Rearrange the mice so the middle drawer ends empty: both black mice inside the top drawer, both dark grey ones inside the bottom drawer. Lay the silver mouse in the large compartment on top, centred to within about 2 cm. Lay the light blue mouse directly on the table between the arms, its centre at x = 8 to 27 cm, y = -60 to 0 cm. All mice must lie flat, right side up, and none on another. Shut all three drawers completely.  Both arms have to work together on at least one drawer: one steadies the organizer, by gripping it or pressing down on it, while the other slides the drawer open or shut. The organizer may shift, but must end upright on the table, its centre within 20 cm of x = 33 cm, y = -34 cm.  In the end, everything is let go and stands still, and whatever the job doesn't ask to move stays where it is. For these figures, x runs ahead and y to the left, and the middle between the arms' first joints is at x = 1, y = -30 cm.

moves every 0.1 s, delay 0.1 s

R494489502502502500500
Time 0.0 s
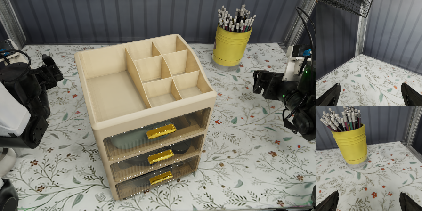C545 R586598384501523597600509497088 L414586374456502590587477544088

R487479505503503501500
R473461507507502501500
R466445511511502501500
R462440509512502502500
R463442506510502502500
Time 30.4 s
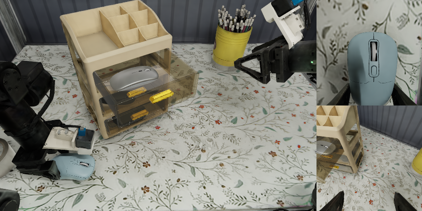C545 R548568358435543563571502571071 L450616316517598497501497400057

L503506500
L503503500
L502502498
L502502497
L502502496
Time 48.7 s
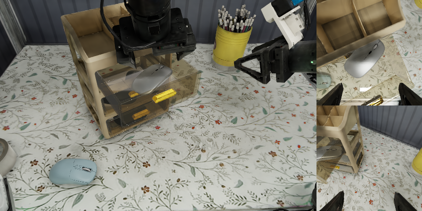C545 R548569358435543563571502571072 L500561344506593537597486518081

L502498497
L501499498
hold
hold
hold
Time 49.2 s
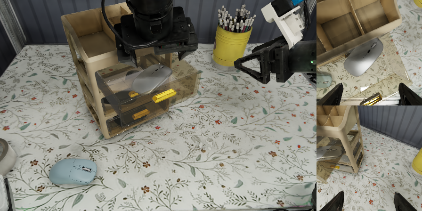C545 R548569358435543563571502571072 L501560343506593537598487517081

hold
L499502511507497496500
L498504522514495492500
L493517525517494493500
L491519524517494493500
L494509522515495493500
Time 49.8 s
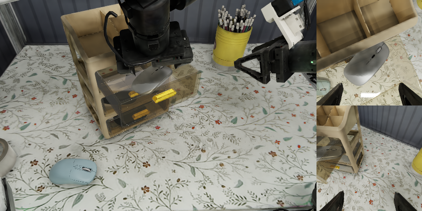C545 R548569358435543563571502571072 L498567345504590543597487518081

L495501517511496494500
L494496512509497495500
L493494507506498496500
L493493505505498496500
L496492504504499496500
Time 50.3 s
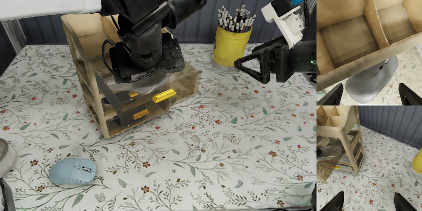C545 R548569358435543563571502571072 L496571348504586551597484520081

L496494503503499497500
L495494503502499497500
L495495503502499497500
L496495502502499498500
L498497501
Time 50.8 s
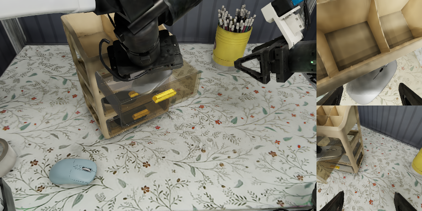C545 R548569358435543563571502571072 L495570349505585553596482521081

L503502504503498496500
L506507507505496493500
L507513505504496492500
L508515503503497491500
L509513499498497493500
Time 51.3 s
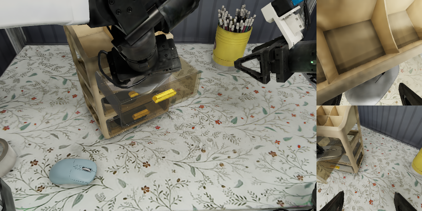C545 R548569358435543563571502571072 L495574350507583556595478521081

L510512496494497494500
L513507492491498493500
L515507489487499493500
L516505487486500493500
L517504487485500494500
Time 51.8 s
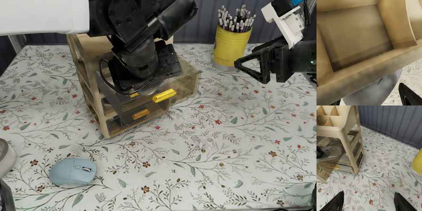C545 R548569358435543563571502571072 L496576348510585552593474525081

L519501490487501494500
L521498493489502494500
L520500496491502496500
L518503497492502497500
L512507496492501499500
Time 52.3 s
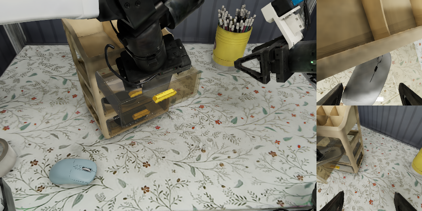C545 R548569358435543563571502571072 L501574347516588545592470526081

L508508495493501500500
L506506495494501500500
L505505496495500500500
L505505497495500500500
L505505497495500500500
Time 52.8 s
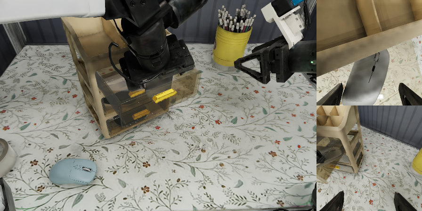C545 R548569358435543563571502571072 L502575347517589542592471526081

L505504497496500500500
L503504497
L501502498
hold
hold
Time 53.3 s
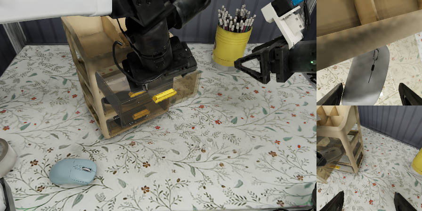C545 R548569358435543563571502571072 L504576347516591539592472527081

hold
L495501501499503507495
L491503502498504512495
L491503503498504512500
L489505503498506514500
L489505503497507516500
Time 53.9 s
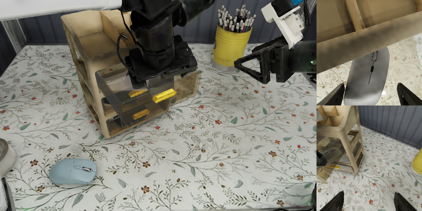C545 R548569358435543563571502571072 L504576347512592536594478526076

L488506503497508517500
L486508503498509517500
L484509501498508515500
L485509501499506513490
L486510502499505513490
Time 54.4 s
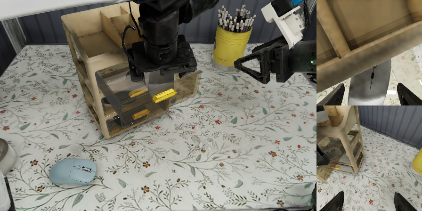C545 R548569358435543563571502571072 L503576349504594534597489520074

L488509501499504511491
L490507500499503509500
L491506499499503507500
L491506499499502507500
L491506499499502507500
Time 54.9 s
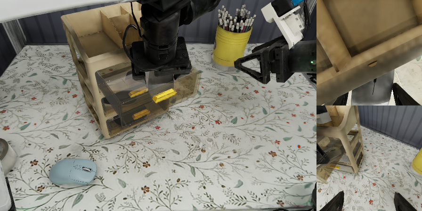C545 R548569358435543563571502571072 L502577350501594533598493518063

L491506499499502507500
L492506499499502506500
L494505498499501504500
L496505498499501503500
L498505497
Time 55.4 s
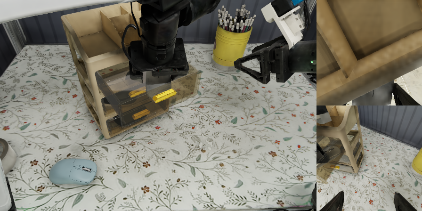C545 R548569358435543563571502571072 L500577350497594533599497517063

L498504497
L499504498
L499504498
L499504498
L499504498
L500503498499500500485
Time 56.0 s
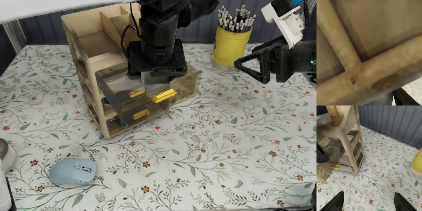C545 R548569358435543563571502571072 L499578351496594533599499516063

L501501499500500500485
L502499499500500499492
L502499499500500499493
L502499499500500499493
L502499499
L502499499
L502500499
L502499499
L502500499
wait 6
L501494496498508501490
L500488493497515502490
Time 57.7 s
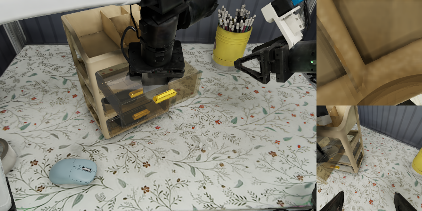C545 R548569358435543563571502571072 L499578350495594533599499517055

L499483492496522504490
L498478490495527505490
L498474491495529504490
L498473493496529503490
L496471493497529501490
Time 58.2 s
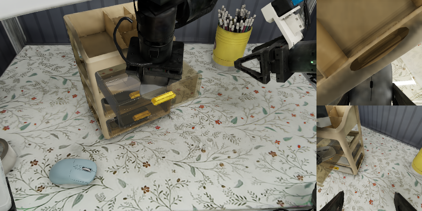C545 R548569358435543563571502571072 L500576347497596526599506492055

L495469494498529500490
L493462491500529497490
L491454487501528493490
L484442491506514488490
L478432495511501484490
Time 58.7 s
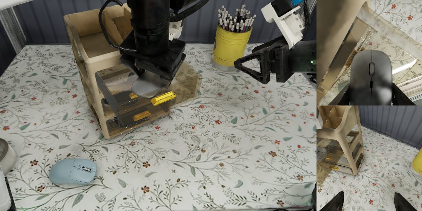C545 R548569358435543563571502571072 L500571342501598519591507458055

L476436503513488482490
L477445508514480482490
L478456513513475484490
L479462517512472485490
L478466521513470487490
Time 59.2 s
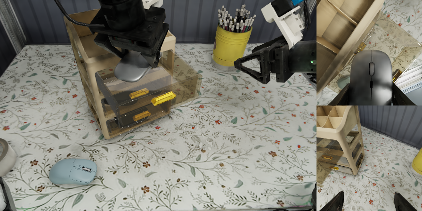C545 R548569358435543563571502571072 L493556338512596525595496468055

L476467522513468487490
L475468523513467488490
L475470523514467488490
L474472523514467489490
L474472524514467489490
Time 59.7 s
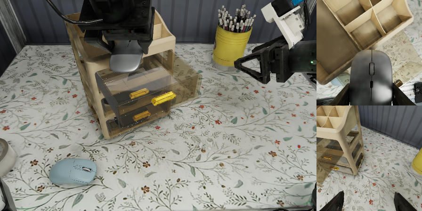C545 R548569358435543563571502571072 L487553341509594533600491499055

L474473525515467490490
L474474525515467490490
L475474524515468491490
L475474523515470491490
L477475521514474492490
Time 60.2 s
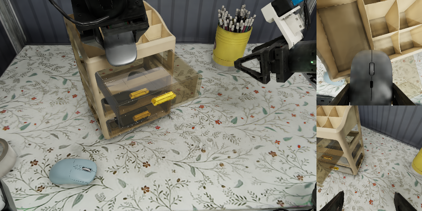C545 R548569358435543563571502571072 L482551345502591541594484530055

L479475521514477493490
L480476520514478493490
L481476521514479494490
L483476520513482494490
L484477519512484496490
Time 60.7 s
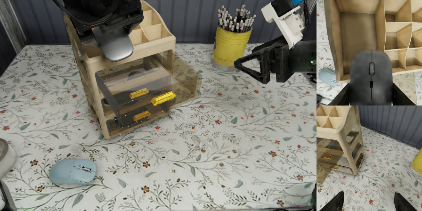C545 R548569358435543563571502571072 L478550347496589546585479548055

L485477519512486497490
L486478517511489497490
L487479516511491498490
L487479514511493498490
L489479514510494498490
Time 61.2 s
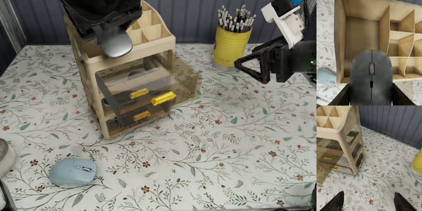C545 R548569358435543563571502571072 L477550348493588547581477554055

L489479513510494498490
L489479513510494497490
L491482511509495498490
L494486508507497498490
L498489504505498498490
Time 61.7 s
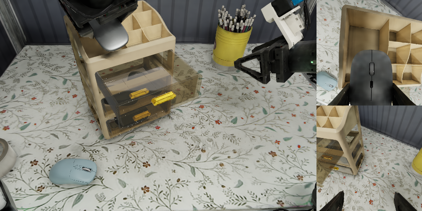C545 R548569358435543563571502571072 L474547350490585552578475557055

L499492502503499497490
L499495500
L500497499
L500499499
hold
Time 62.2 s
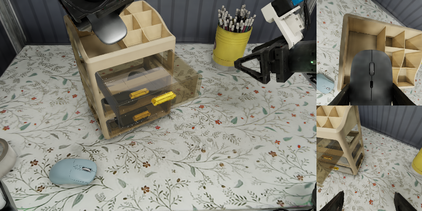C545 R548569358435543563571502571072 L474544351491583555577471557055

L501502499
L501502499
L501502499
L501502499
L501502499
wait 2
L501502508499503499490
L501502516499506497490
L494506518497506500490
L490510516495506504490
L490516512492506508490
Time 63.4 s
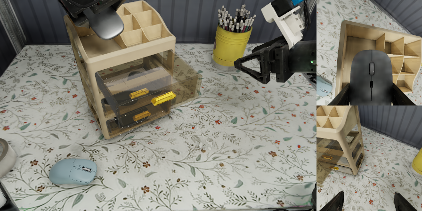C545 R548569358435543563571502571072 L472545355493583555576469557055

L492521511489506511490
L497527511487506512490
L500530509486506512490
L500529506487505511490
L499525503488504509490
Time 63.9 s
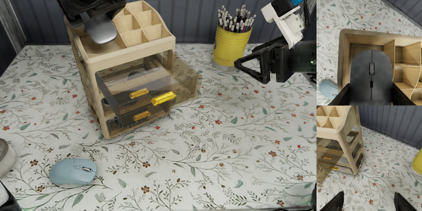C545 R548569358435543563571502571072 L468551361487588546580483557055

L499522502489504508490
L499521502490503507490
L500516501492503506490
L500511500494503505490
L500508499495502504490
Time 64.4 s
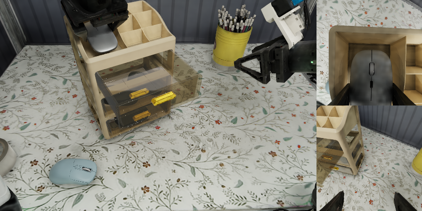C545 R548569358435543563571502571072 L467557362482591539582492556055

L500507499495502503490
L501507499496502503490
L501507500496502503490
L501506500496501503514
L500504499497501502507
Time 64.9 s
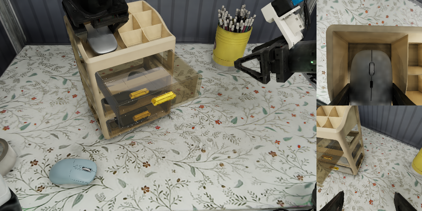C545 R548569358435543563571502571072 L468558362481591537583495555056

hold
hold
hold
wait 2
R500505495498508499500
R500510490497516498500
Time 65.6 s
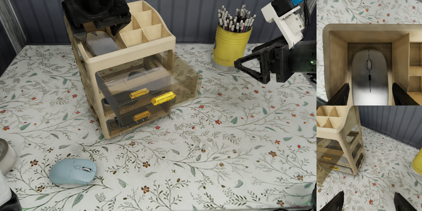C545 R549569358436543564571502570072 L468558362480592535584497555062

R492509480498520498500 L500489496502499496500
R488506475499522499500 L500477493505497493500
R493505483499521499500 L500474492506497492500
R494505489500520500500 L499470493507498491500
R492506492500519500500 L497471492507499492500
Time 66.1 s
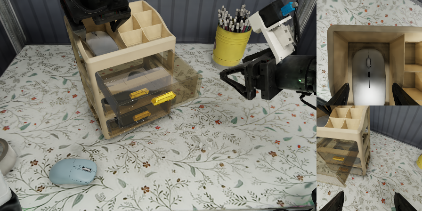C545 R539567346441541570577500564072 L468555362483592537583493555062

R483505487501515500500 L497471492507500492500
R489500492503514501500 L498476494507500493500
R490496495504515503500 L490480495505500496464
R485492494505515506500 L483484497504500498464
R476489488506513508500 L476487498503500500481
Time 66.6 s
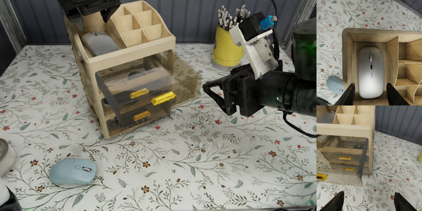C545 R530569338446542573580499560072 L466549359488591541582487555036

R483489494506513508500 L480489498
R484489496506514509500 L482495498500501502500
R481488494507514510500 L483501500499501503500
R475489489507512510500 L482505501497500504500
R482487494506511510500 L485504501498500503500
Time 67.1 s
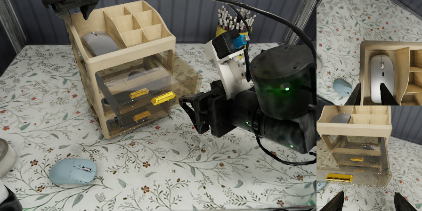C545 R518571330449538577583498556072 L458548360485590540582489556026

R487488498505510508500 L492501501499501502500
R491486499505509508500 L496503501
R489488496504506506500 L497504501499501502500
R489492496503505504500 L497505502
R492492497503505503500 L498503503500500501500
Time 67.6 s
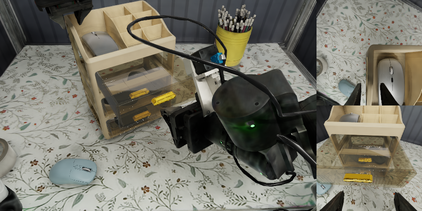C545 R512573327451535580585497553072 L455550360482591537583494556026

R494491499503505503500 L499503503
R495491499503504503500 L500504504500499501500
R495492499502504503500 L500506504
R494493499502503503500 L499508504499499502500
R493494499502503503500 L499509505498499502500
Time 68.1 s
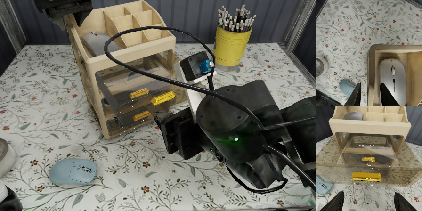C545 R508574324452535581585495553072 L455551360481592535583496556026

R496493500502503503500 L500506506
R498491500502503503500 L500505506
R499489501502503504500 L500503504
R500489502502503504500 L500501504
R500490502502503504500 L500501504
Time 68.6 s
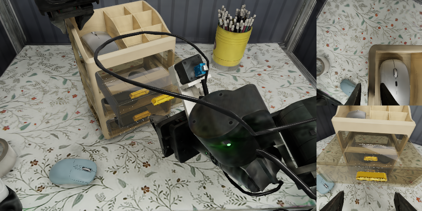C545 R507575324452535580585495553072 L455553360480592534583497556026

R500491502502503503500 L500501504
R500492501502503503500 L500501503
R500494501501502502500 L500501503
R500498501 L500500503
L499500502
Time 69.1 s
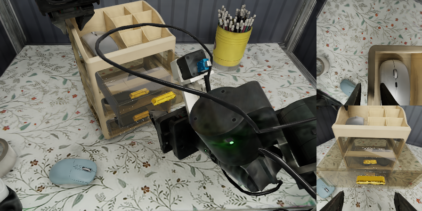C545 R507572324453532582586497551072 L455553361480592533583498556026

hold
hold
hold
hold
hold
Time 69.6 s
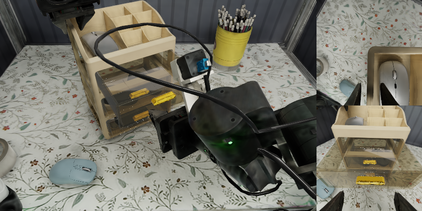C545 R507572324453532582586496550072 L455553361480592534582497556026

hold
L499499500501500500481
L500499500500500500481
L500499500500500500492
L501498500
L501498500
